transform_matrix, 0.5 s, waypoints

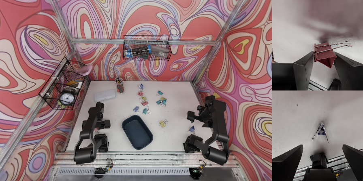R 124 -356 134, -1 0 -100, -36 -93 0, 71. L 111 377 49, -9 33 -94, 21 -92 -34, 30. Camera -206 81 883, 64 0 -76, 1 -100 1
right matrix: 0.931 -0.364 -0.005 0.124 -0.364 -0.931 -0.001 -0.356 -0.005 0.002 -1.000 0.134; gripper: 0.071
left matrix: 0.973 0.213 -0.088 0.111 0.230 -0.917 0.326 0.377 -0.011 -0.338 -0.941 0.049; gripper: 0.030

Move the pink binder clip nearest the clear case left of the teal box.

right matrix: 0.931 -0.364 -0.005 0.124 -0.364 -0.931 -0.001 -0.356 -0.004 0.003 -1.000 0.134
left matrix: 0.973 0.213 -0.092 0.112 0.232 -0.916 0.329 0.377 -0.014 -0.341 -0.940 0.043; gripper: 0.054
